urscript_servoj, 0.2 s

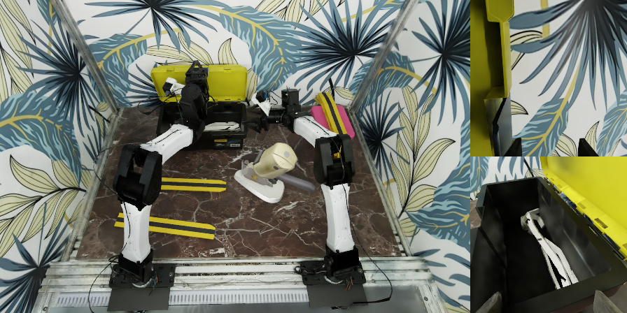R joints 10 138 111 -7 -58 -28, 558 -48 141, 26 92 -29, 96 -28 -4, 76. L joints -22 120 93 41 -25 -88, 599 133 338, 98 5 20, -20 6 98, 44. Camera -140 24 891, 56 -2 -83, -2 -100 1
servoj([0.1825, 2.4002, 1.9301, -0.1184, -1.0206, -0.4957]) # right
rq_move(32) # right
servoj([-0.3914, 2.0898, 1.6224, 0.7085, -0.4373, -1.5376]) # left
rq_move(124) # left

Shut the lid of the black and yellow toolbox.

servoj([0.1838, 2.4078, 1.9231, -0.1434, -0.9930, -0.5067]) # right
servoj([-0.3867, 2.1100, 1.6147, 0.6489, -0.4026, -1.5079]) # left
